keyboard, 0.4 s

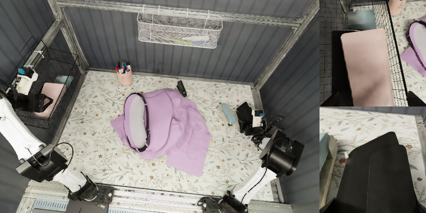R 522 933 500, -11 47 88, 99 1 11, 84. L -453 622 418, 18 77 61, 97 -4 -22, 78. Camera 971, 2 85 53, 100 -3 0

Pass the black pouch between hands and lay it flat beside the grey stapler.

R> f2 x7 L> x1
